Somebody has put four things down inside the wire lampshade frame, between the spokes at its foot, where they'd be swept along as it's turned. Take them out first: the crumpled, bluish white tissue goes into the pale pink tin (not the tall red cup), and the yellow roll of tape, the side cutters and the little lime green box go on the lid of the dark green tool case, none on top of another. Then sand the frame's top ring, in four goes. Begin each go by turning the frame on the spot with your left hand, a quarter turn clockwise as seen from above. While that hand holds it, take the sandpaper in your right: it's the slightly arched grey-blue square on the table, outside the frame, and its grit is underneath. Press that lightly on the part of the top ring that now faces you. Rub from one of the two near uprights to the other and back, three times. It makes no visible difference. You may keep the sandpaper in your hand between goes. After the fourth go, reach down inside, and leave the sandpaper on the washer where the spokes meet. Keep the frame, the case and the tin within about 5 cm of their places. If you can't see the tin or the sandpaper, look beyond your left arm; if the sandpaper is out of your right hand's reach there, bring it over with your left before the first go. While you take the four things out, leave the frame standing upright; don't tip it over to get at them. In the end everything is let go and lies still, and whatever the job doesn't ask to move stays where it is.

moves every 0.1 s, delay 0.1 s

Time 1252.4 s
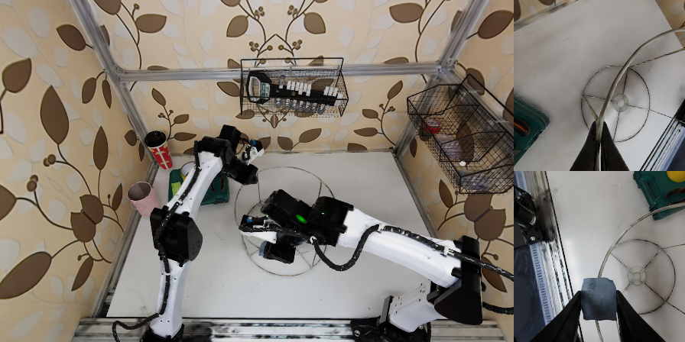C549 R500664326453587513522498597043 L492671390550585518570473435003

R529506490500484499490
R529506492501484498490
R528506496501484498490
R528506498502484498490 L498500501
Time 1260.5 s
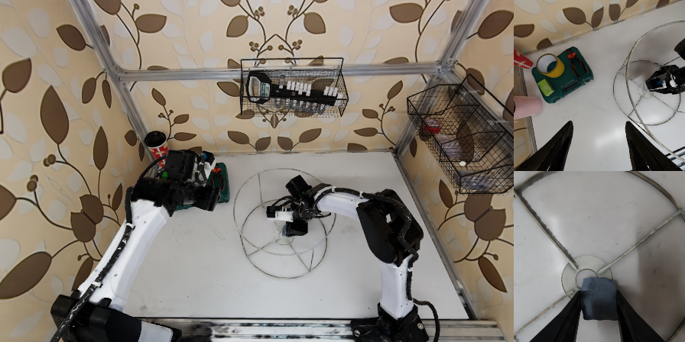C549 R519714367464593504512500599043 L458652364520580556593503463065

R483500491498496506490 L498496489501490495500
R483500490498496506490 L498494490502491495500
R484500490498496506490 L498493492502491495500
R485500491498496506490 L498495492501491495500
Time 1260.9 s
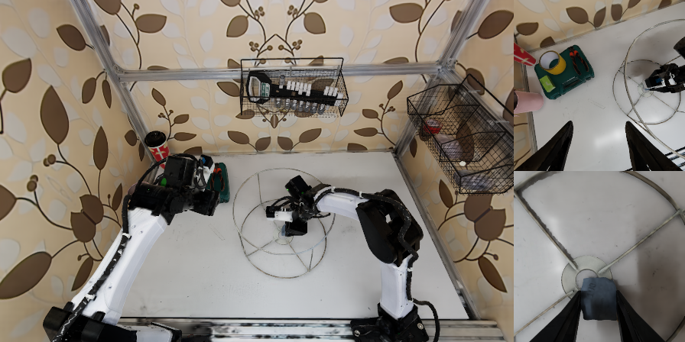C549 R518714367463593505511499599043 L458652360519580557593504465065

R489500492497497505490 L499495493501491494500
R494500494497498503490 L498496492501491494500
R497500497 L498496493500491494500
R499500498 L498495497500492495500
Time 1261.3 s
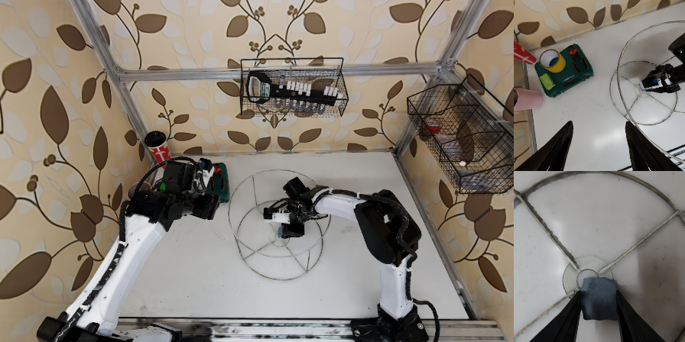C549 R514714365459591503508501600043 L458652357519579558594504465065

L498496500500492495500
L498497500500492495500
L498497500500492495500
L498497500500492495500
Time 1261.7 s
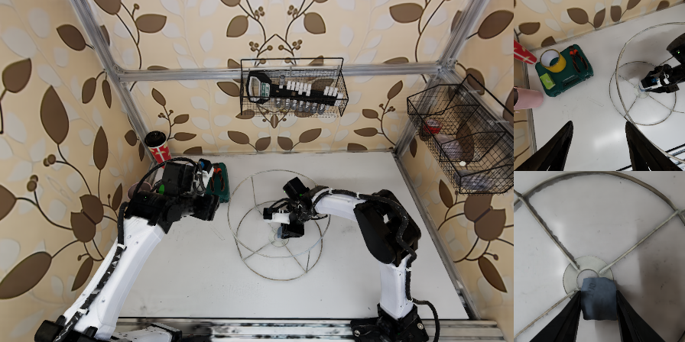C549 R514714365458591502508502600043 L458651357518579559594503466065

L498497500500493495500
L499498500500494496500
L500499501500496497500
hold
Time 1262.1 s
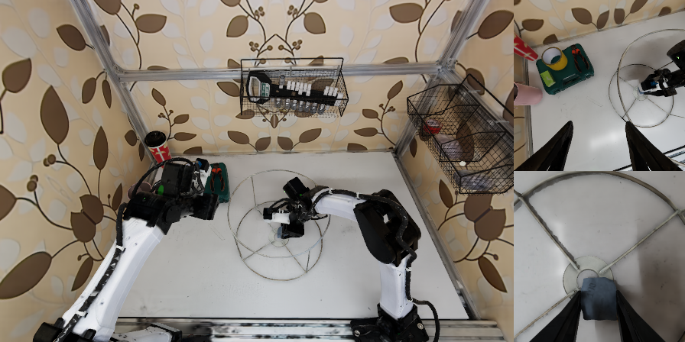C549 R514714365458591502508502600043 L457650356518578560596501471065

hold
hold
hold
hold
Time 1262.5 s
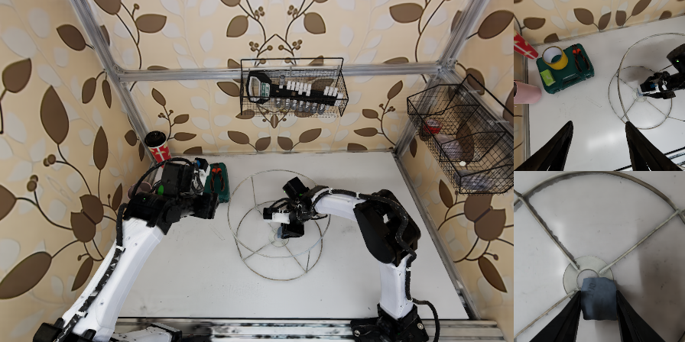C549 R514714365458591502508502600043 L457650357518578560596499473065

R499495500
R498491499
R494491497
R490490496
R490490499
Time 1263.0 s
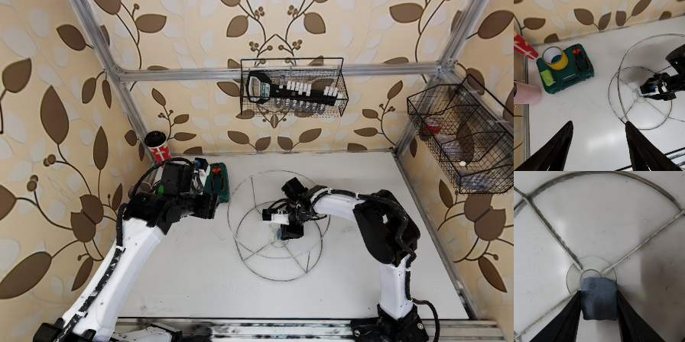C549 R513714363459591499507504600043 L457650357518578560596499473065

R490491501503502501490
R491492503504502501490
R491493504504502502490
R493493505504502502490
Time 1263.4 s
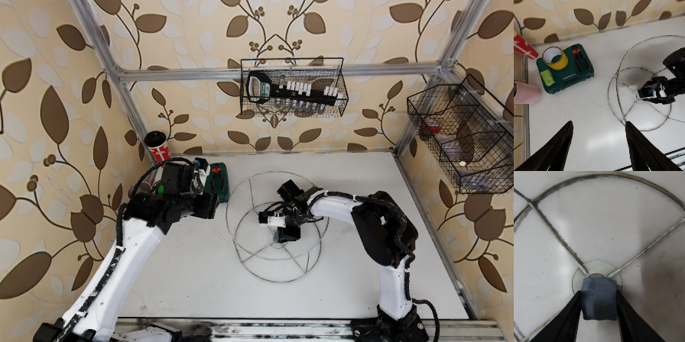C549 R511714360460592498506505600043 L457650357518578560596499473065

R496496506504502501490
R498498507504502501490
R499500508504502501490
R499501508504502502490
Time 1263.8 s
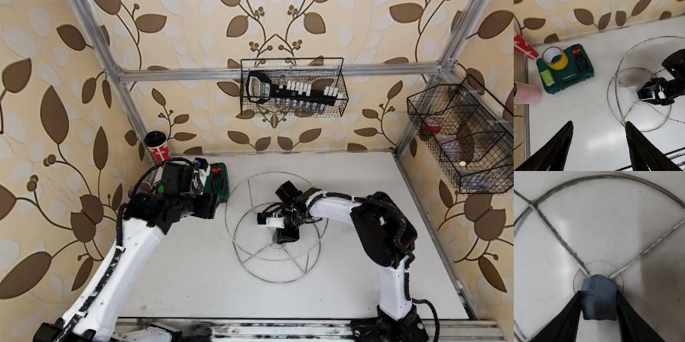C549 R510714360460592498506505600043 L457650357518578560596499473065

R499501507503502501490
R500501506503502501490
R500501505502502501490
R500501505502502501490
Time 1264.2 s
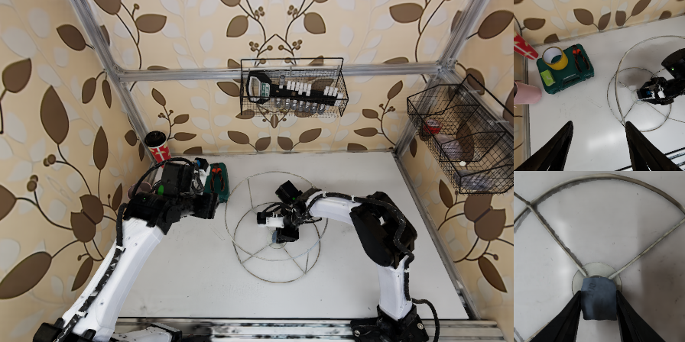C549 R509714360459591499506504600043 L457650357518578560596499472065

R500500505502502501490
R501500504
R502500503
R502500502
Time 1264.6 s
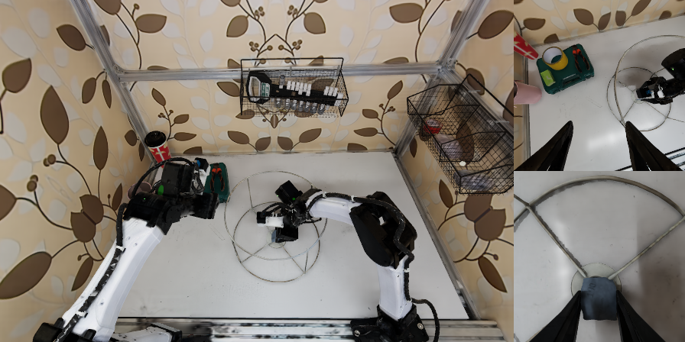C549 R509714361458591500507503600043 L457650357518578560596499472065

R503500501
R503500500
R503500500
R502500499
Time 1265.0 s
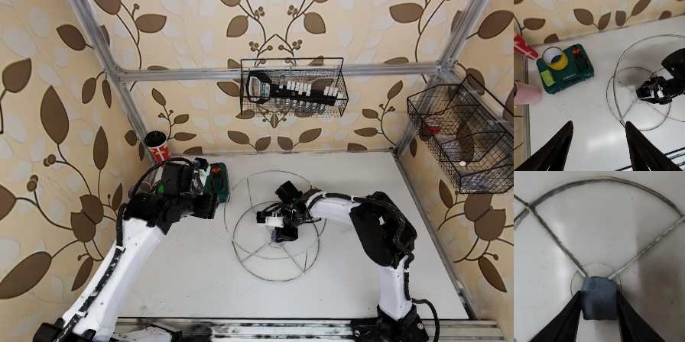C549 R508714361458591501507502600043 L457650357518578560596499472065

R502500499
R502500499
R502500499
hold
R501500500501500499519
R501499500501500499519
R501499500501500500518
R497496502
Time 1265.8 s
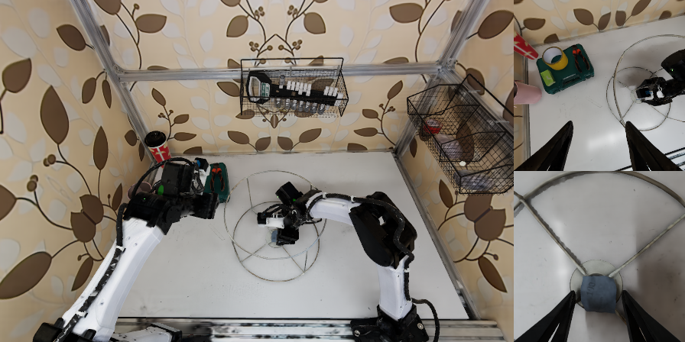C549 R510716361460592501508502600061 L457650357518578560596499472065

R495494503
R494494503
R495486503501500502500
R496477502500501501500
R500463501500506499500
R504451500501511497500
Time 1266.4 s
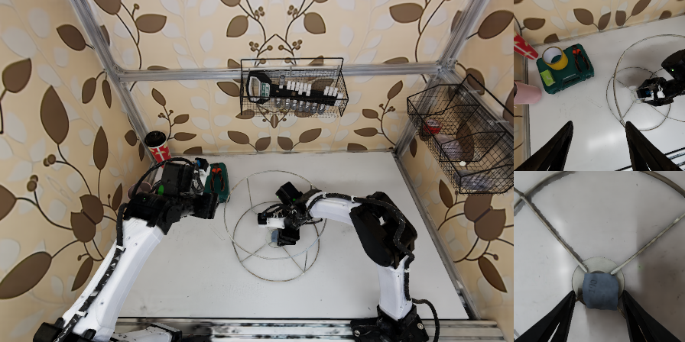C549 R510714361461592501509503600061 L457650357518578560596499472065

R507442498503517497500
R507440495503520496500
R510442493503521497500
R512444493504522498500
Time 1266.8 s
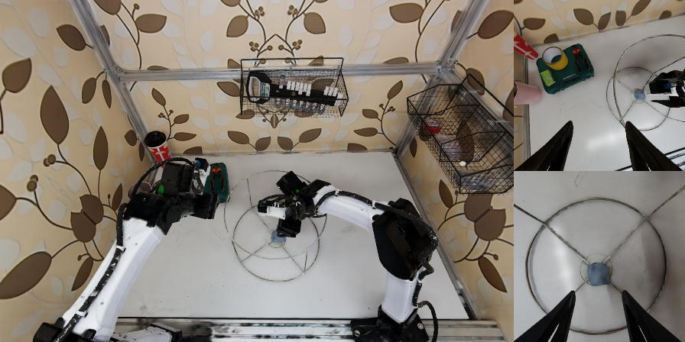C549 R511697361463592510523499597061 L457650357518578560596499472065

R518447492504522499500
R521448492504522500500
R523449494505522501500
R525450495505522502500
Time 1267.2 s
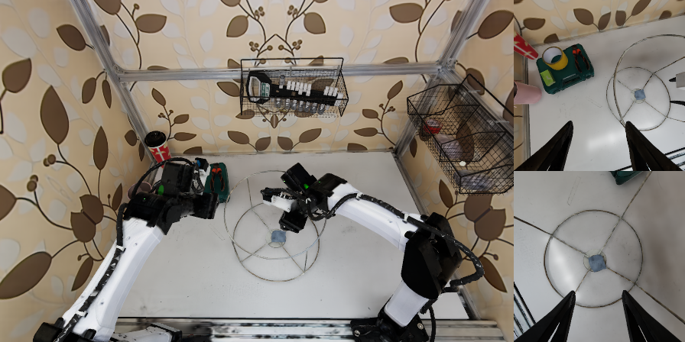C549 R516680359466591522543494590061 L457650357518578560596499472065

R528453494505522503500
R530455494505522503500
R533459495505521504500
R535462497505521505500
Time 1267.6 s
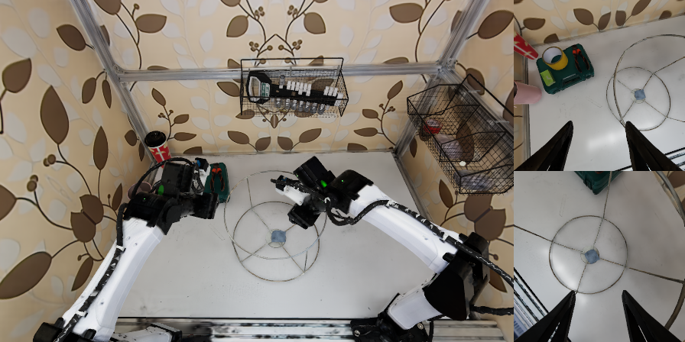C549 R524666356468589533560492580061 L457650357518578560596499472065

R538469497505521505500
R540473497505522506500
R542481496504521506500
R544489495503521505500
